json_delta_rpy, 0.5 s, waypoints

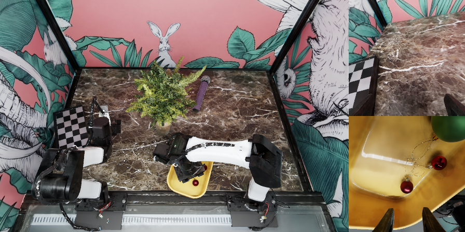R 82 -61 88, -6 -25 -97, 34 -92 21, 39. L 344 335 81, 86 27 -43, 19 -96 -22, 94. Camera -162 28 924, 53 -2 -85, 0 -100 2

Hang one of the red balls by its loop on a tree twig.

{"right": {"position": {"x": -11.5, "y": -15.7, "z": -63.2}, "rotation": {"roll": 0.4, "pitch": 0.3, "yaw": -1.1}, "grip": 0.41}, "left": {"position": {"x": -0.2, "y": 0.0, "z": -0.4}, "rotation": {"roll": 0.0, "pitch": 0.1, "yaw": 0.0}}}
